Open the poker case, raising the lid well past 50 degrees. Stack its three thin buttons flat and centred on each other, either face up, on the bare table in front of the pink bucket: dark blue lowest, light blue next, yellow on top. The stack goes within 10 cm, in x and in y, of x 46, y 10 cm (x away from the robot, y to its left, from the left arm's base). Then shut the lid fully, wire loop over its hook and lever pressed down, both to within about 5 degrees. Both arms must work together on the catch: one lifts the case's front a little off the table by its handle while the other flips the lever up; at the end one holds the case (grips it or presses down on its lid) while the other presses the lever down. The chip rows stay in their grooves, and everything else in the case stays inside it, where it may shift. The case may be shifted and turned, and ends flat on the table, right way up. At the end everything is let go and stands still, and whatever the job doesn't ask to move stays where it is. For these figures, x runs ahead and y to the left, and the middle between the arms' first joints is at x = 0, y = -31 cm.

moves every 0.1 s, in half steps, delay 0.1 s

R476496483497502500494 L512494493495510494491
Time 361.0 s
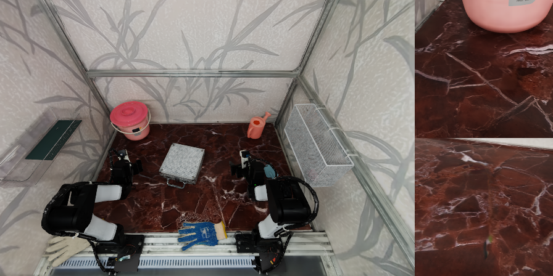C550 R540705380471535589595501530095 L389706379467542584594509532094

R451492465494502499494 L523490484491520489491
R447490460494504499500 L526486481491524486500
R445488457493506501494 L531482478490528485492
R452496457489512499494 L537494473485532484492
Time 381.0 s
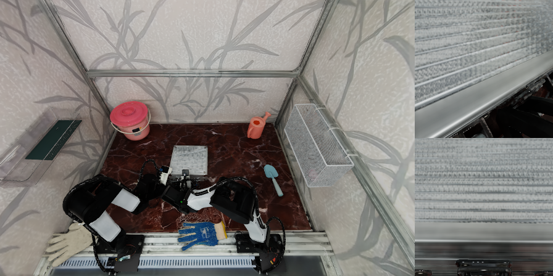C550 R472718354500554584600500500020 L461718353571546553571451449012

R503498497
hold
hold
hold
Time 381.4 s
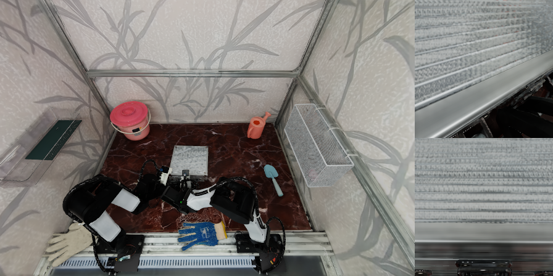C550 R472718354501555584600500499020 L461718353571546553570451448012

hold
hold
R505508493490498498490
R510518484478500495490
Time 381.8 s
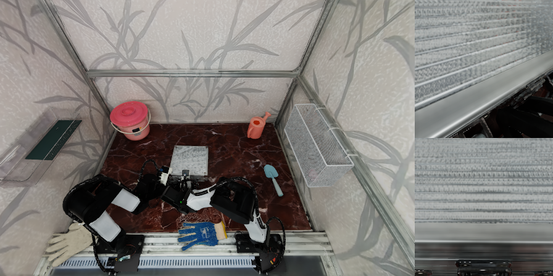C550 R472718354501555584600500499020 L461718353571546553570451448012

R512520480465498495490
R514522476457498494490 L498500504
R513520474449496495490 L498498504
R512518470445496496490 L498498504
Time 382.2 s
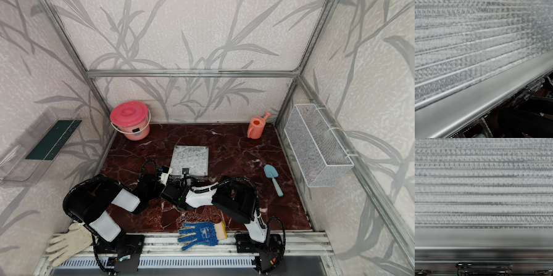C550 R472718353502563577600499498020 L461718352571546552570451448012

R512516470442496495490 L498498504
R512514467442494495490 L498498504
R512512467442494495490 L498498504
R511512466443494497490 L498498504
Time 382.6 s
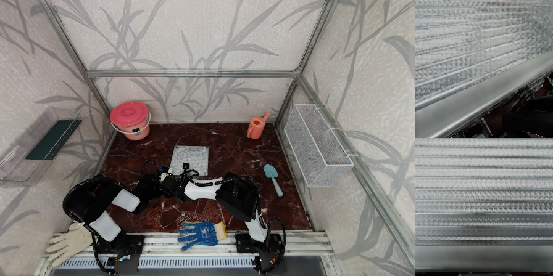C550 R472717352502579562600499498020 L462718352571546552570451448012

R511510466443494497490
R511510466443496497490
R508510465443496497490 L497506500
R508510465443496497490 L497506500
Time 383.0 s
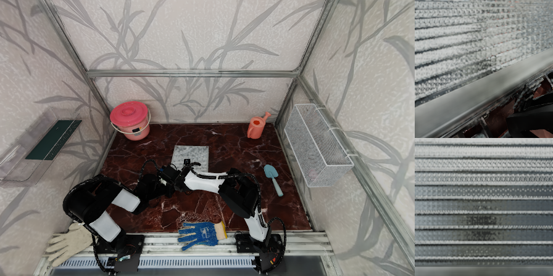C550 R472716351502590543600499498020 L462717353572545553569451447012

R506508467443496497490 L497506500
R506506467445496499490 L497506500
R504504471449498498490 L497506500
R503504475453498499490 L497506500
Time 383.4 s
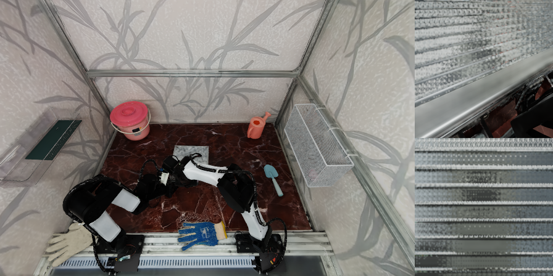C550 R472715351501598522600499498020 L462717353572545553569451447012

R498504488467500501490 L497506500
R493504498477502503490 L497506500
R493506501487502503490 L497506500
R493506501491502502518 L497506500
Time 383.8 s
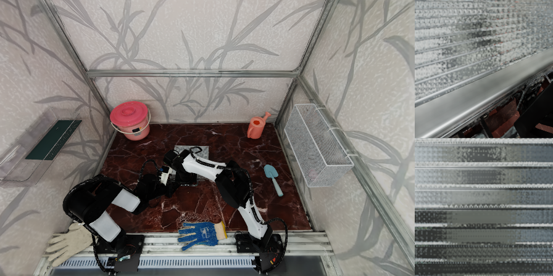C550 R472714350502600508600499498020 L462717353572545553569451447012

R491506502495502504518 L497506500
R493506503495502504516 L497506500
R485506507498502507500 L497506500
R480506511500502510500 L497506500
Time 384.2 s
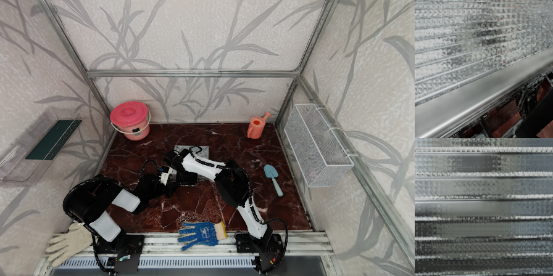C550 R474714349505600505600496498036 L462717353572545553570451447012

R480504511500500510500 L497504500
R481496518506500511500 L497506500
R483490524512498508500 L497504500
R489490527512498506500 L497504500
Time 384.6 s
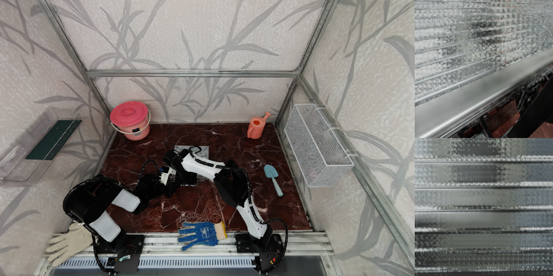C550 R472715350503600506600498498036 L462717353572545553570451447012

R494490531511498504500 L497504500
R497492531508498504500 L497504500
R499494524507500502500 L497504500
R501498517 L497504500
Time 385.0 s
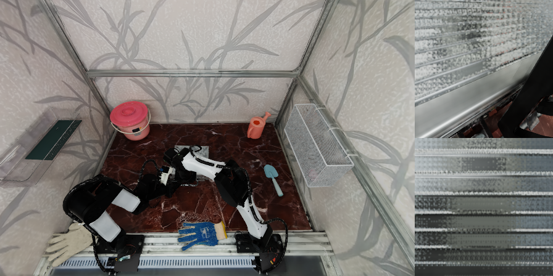C550 R471714352500600508600500498036 L462717353572545553570451447012

R501500517 L497504500
R501500517 L497504500
R501500517 L499504498
R501500517 L499504498
R500498516 L499504498
R500498516
R501498514
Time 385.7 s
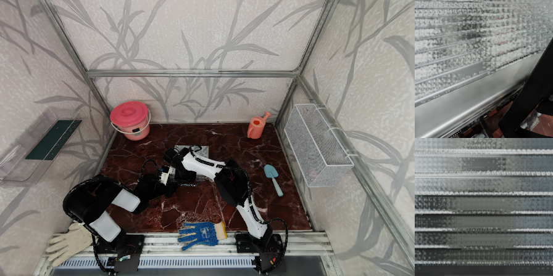C550 R471714352500600508600500498036 L462717353572545553570451447012

R503500513 L500504497
R502500512 L500504497
R502500512 L500504497
R503500510 L500504497
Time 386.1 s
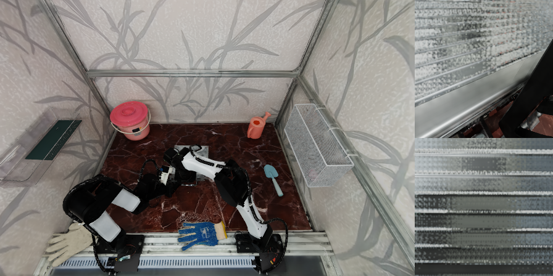C550 R471714352500600508600500499036 L462717353571545554570451448012

R502500509 L499504496
R501500507 L499504496
R502500506 L501504494
R502500506 L501504494
R502500506502500499495 L501504494
R502500506502500499495 L499504496
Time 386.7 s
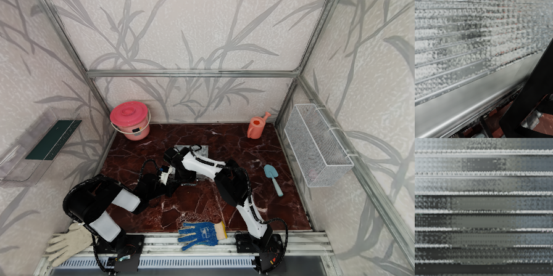C550 R471713353500600509600500499036 L462717353571545554570452448012

R501500507502500499495 L501504494
R499500506503500500495 L501504494
R498500504503500500495 L501504494
R497500505503500500495 L502504493
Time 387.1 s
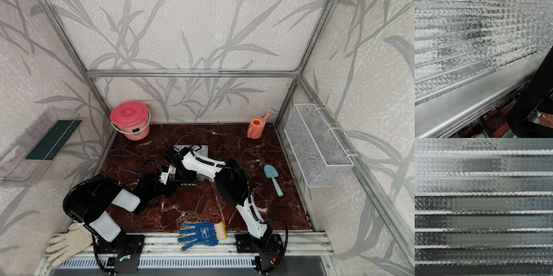C550 R472714353501600509600499499029 L462717354571545554571452448012

R495500504501500502495 L502502493
R495500504501500502495 L502502493
R497500503501500502495 L502504493
R497500503501502502495 L502504493
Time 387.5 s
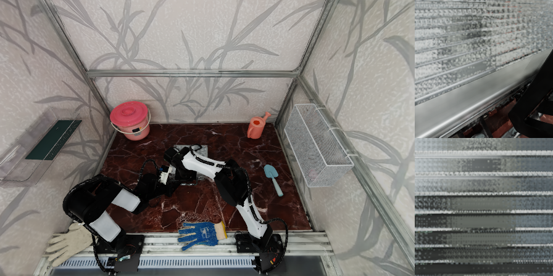C550 R472713353501600509600499499025 L461717354571545555571452448012

R497500503501502502495 L502504493
R497492497501502502508 L502504493
R497484493 L502502493
R497484493 L501504494
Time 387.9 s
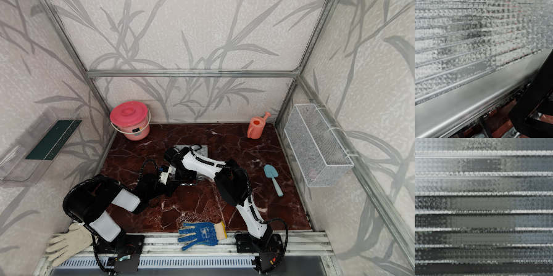C550 R472713353501600509600499499024 L461717354571545555571452448012

R497484493 L501504494
R497486493 L501502494
R497484493 L502502493
R497486493 L501502494
R497486493 L501504494
R497486493 L501504494
R496486495 L503502495
R496486495 L502502496
R497486497 L502504496
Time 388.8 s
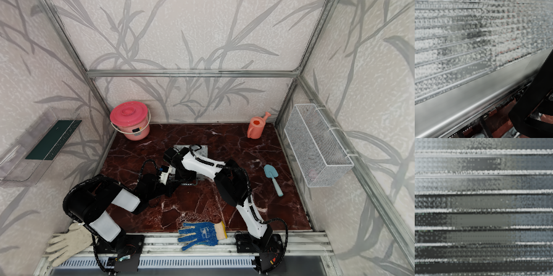C550 R472713353502600510600498499024 L461717354571545555571452448012

R497488497 L500502497
R497488497 L502504496
R496490498 L500504497
R497494500 L502504496
